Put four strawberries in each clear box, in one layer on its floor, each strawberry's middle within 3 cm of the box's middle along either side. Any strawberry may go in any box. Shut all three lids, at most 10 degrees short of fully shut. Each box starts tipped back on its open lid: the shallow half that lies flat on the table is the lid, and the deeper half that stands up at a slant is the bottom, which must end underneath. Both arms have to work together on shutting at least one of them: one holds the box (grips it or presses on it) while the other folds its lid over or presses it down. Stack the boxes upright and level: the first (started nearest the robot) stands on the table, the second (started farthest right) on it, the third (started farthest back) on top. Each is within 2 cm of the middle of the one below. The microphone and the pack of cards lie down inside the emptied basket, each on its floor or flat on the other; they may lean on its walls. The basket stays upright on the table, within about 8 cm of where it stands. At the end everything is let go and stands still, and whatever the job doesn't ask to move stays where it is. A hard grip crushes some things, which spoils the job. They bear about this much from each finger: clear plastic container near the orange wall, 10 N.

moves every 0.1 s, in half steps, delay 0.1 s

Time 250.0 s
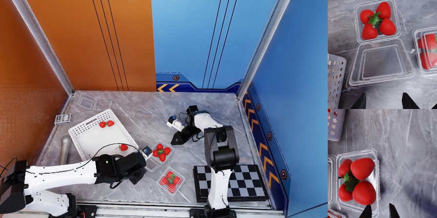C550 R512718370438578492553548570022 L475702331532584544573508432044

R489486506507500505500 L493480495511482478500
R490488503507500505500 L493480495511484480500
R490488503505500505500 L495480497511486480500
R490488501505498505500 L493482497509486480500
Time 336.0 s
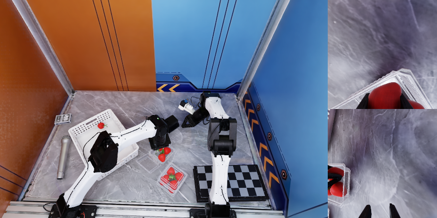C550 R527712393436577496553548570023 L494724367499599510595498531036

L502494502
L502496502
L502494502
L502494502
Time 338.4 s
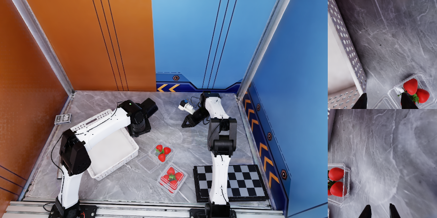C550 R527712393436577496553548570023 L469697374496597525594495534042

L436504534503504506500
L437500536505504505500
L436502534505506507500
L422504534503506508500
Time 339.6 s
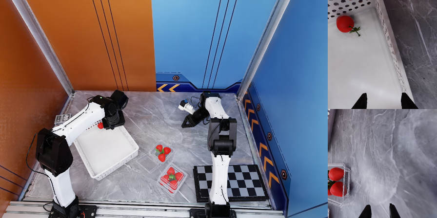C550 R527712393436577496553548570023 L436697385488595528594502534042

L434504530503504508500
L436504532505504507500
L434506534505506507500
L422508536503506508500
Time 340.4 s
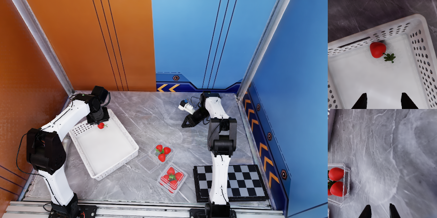C550 R527712393436577496553548570023 L415698393483594530593506535042

L468550531
L478540531
L488546526
L493552521
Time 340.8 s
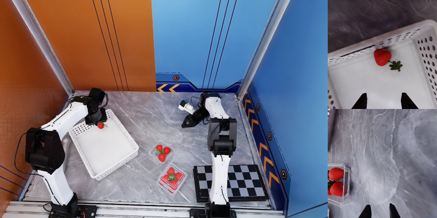C550 R527712393436577496553548570023 L411702395482593532594506534042

L494558517
L492556515
L494552515
L494550515
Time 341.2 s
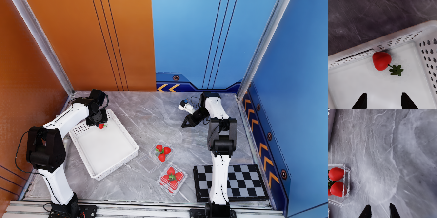C550 R527712393436577496553548570023 L410705396482593532594506533042

L494552515
L494550513
L494544511
L495538509
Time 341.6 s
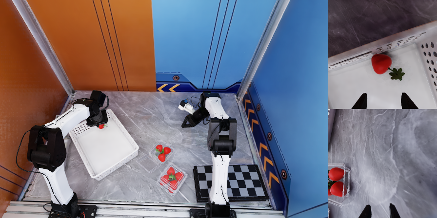C550 R527712393436577496553548570023 L410708397482593533594506533042

L495534509
L495534507
L495534505
L497530505
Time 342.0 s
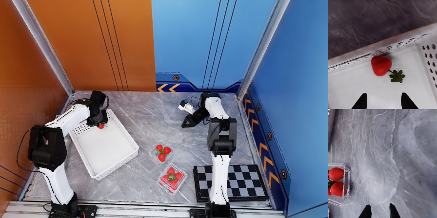C550 R527712393436577496553548570023 L410709398482593532594507533042

L500518502
L504506501
hold
hold
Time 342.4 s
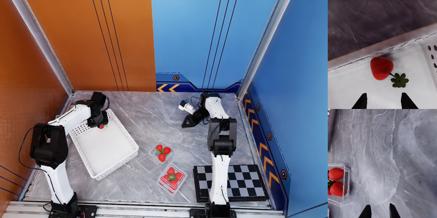C550 R527712393436577496553548570023 L409712398482594531594507532042

hold
hold
L495514509495486507512
L490528518488472514512
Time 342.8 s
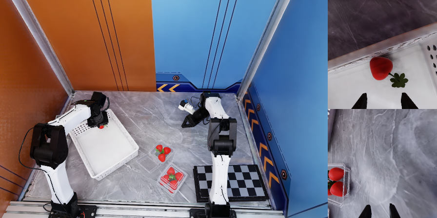C550 R527712393436577496553548570023 L409712398482594530594507532044

L487538524487464518507
L483532519488464518500
L484518504490472516500
L484508500496482513500
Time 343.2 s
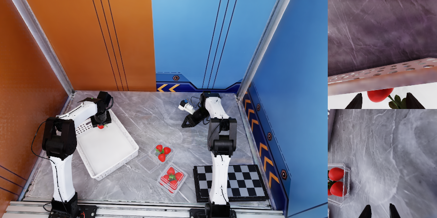C550 R527712393436577496553548570023 L408720403474594521589515544053

L486506500499488510500
L488506500499492508500
L488512500499494506500
L490516501499496506500
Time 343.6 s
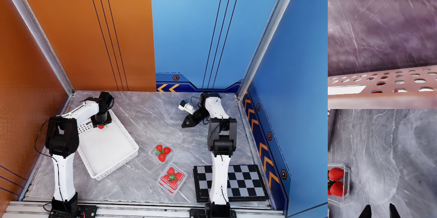C550 R527712393436577496553548570023 L407722403471594519586517548053

L490514503501496506500
L488514504501496506500
L488512502501496506500
L488510500499496506500
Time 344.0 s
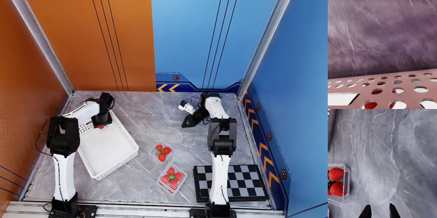C550 R527712393436577496553548570023 L407724404471594519586517548053

L488506498499496506500
L488504498499496506500
L488502498499496506500
L488500498499496506500
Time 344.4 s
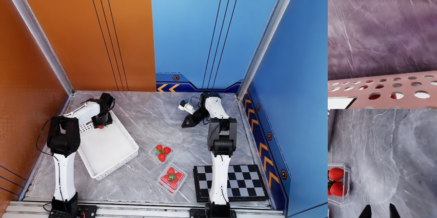C550 R527712393436577496553548570023 L407725404471594519586517548053

L490500498
L492500497
L495498497
hold
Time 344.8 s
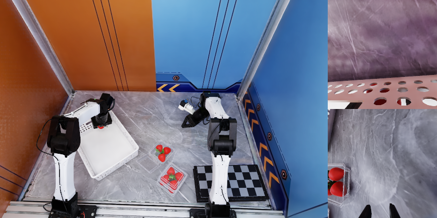C550 R527712393436577496553548570023 L405725404468593518585519549053

hold
hold
hold
hold
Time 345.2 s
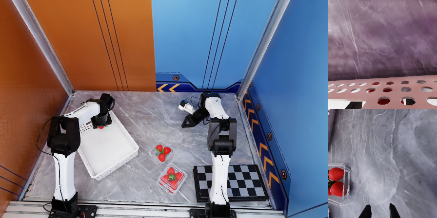C550 R527712393436577496553548570023 L405725404468593518585520549053

hold
hold
L500498502502500498475
L500498502502500498475
L502498502502500498486
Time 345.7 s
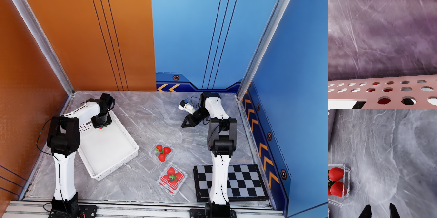C550 R527712393436577496553548570023 L405725404468593518585520549039

L502498502502502498494
L502498502502502498494
L502498502502502500494
L508482497502500500504
L513464494
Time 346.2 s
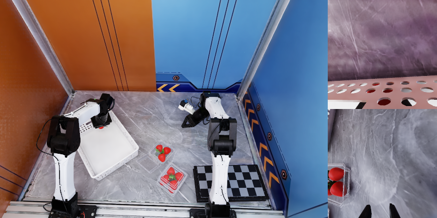C550 R527712393436577496553548570023 L405725404468593518585520550035

L515436492499504496500
L517408491497508494500
L519370495499512492500
L523344491499518490500
